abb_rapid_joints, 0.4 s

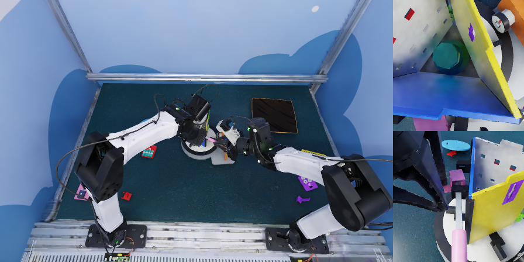R joints 29 88 40 15 -30 -16, 318 -41 132, 40 78 -47, 88 -47 -3, 11. L joints -40 105 83 -47 -5 -10, 338 44 132, 35 -17 -92, -48 -88 -2, 28. Camera -123 27 847, 57 2 -82, 2 -100 0
T_ROB_R: MoveAbsJ [29.5,88.0,39.8,14.9,-30.5,-16.4], vmax, fine, tool0;
T_ROB_R: g_MoveTo 11.4;
T_ROB_L: MoveAbsJ [-39.8,104.5,83.5,-46.8,-5.2,-9.6], vmax, fine, tool0;
T_ROB_L: g_MoveTo 27.6;

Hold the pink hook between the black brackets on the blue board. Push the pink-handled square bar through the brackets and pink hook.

T_ROB_R: MoveAbsJ [30.1,88.9,40.1,16.2,-29.8,-15.9], vmax, fine, tool0;
T_ROB_R: g_MoveTo 0.0;
T_ROB_L: MoveAbsJ [-39.1,94.4,73.3,-39.1,-6.3,-9.4], vmax, fine, tool0;
T_ROB_L: g_MoveTo 28.2;
